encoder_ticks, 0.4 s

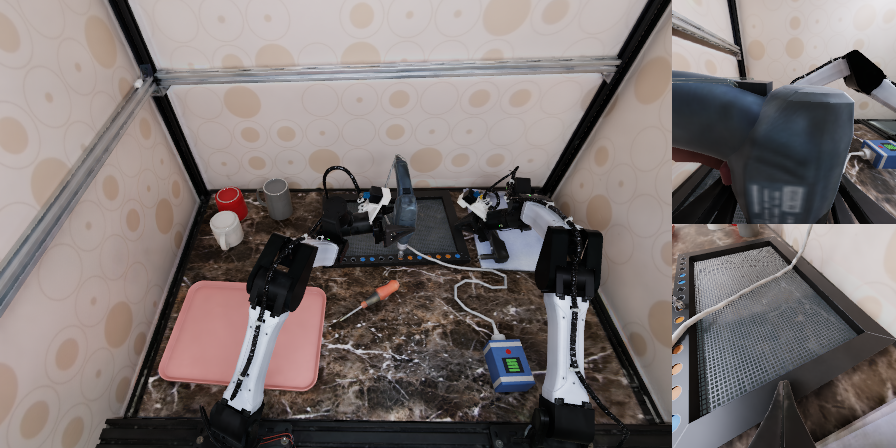R joints -8 149 122 -42 -51 -64, 568 -248 33, 32 74 -59, 91 -40 -1, 0. L joints -24 140 90 62 61 -10, 469 -63 185, 8 -99 11, -100 -8 -3, 76. Camera -143 84 877, 65 3 -76, 2 -100 -3
1959,3744,3437,1570,1471,1324,0,1774,3641,3075,2755,2741,1938,76

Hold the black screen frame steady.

1960,3749,3430,1566,1492,1323,0,1773,3642,3072,2741,2739,1941,36
